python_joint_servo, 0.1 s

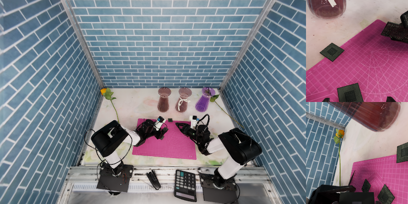R joints 27 98 18 67 -24 60, 307 -69 101, 60 77 -21, 20 -40 -89, 35. L joints -39 94 25 41 10 -2, 290 32 70, 57 -68 -46, -73 -68 10, 55. Camera -149 59 887, 63 7 -77, 10 -99 0
right.servo_j([0.477, 1.714, 0.316, 1.175, -0.413, 1.056])
right.gripper.move(0.035)
left.servo_j([-0.686, 1.632, 0.443, 0.713, 0.170, -0.032])
left.gripper.move(0.055)

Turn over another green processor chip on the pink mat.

right.servo_j([0.506, 1.759, 0.329, 1.363, -0.505, 1.421])
right.gripper.move(0.000)
left.servo_j([-0.705, 1.601, 0.276, 1.263, 0.236, -0.011])
